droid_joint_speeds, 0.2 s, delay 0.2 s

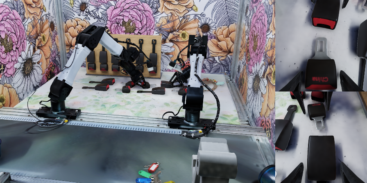R joints -2 147 116 -69 -52 -103, 456 -194 21, -8 79 -61, 100 10 0, 65. L joints -31 132 93 -20 24 35, 424 -34 20, 18 -59 -79, -96 -29 0, 65. Camera -1079 -254 595, 91 16 -38, 17 -99 0

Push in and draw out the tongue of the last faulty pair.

[0.02, 0.02, 0.06, -0.06, 0.04, -0.02, 0.72, 0.00, 0.00, 0.00, 0.00, 0.01, 0.00, 0.72]
